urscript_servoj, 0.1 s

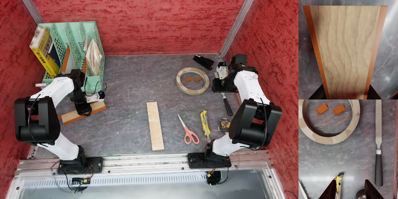R joints -17 85 68 -52 -7 -15, 325 -386 153, 37 -1 -93, -1 -100 0, 40. L joints 0 91 61 -60 0 64, 265 302 80, -2 0 -100, -91 -42 2, 52. Camera -164 -1 848, 53 -3 -85, -4 -100 1
servoj([-0.2943, 1.4894, 1.1823, -0.9012, -0.1208, -0.2582]) # right
rq_move(142) # right
servoj([0.0003, 1.5963, 1.0674, -1.0552, 0.0084, 1.1192]) # left
rq_move(108) # left

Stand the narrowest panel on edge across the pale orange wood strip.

servoj([-0.0752, 1.5817, 1.1548, -1.1453, 0.0229, 0.7729]) # left
rq_move(225) # left
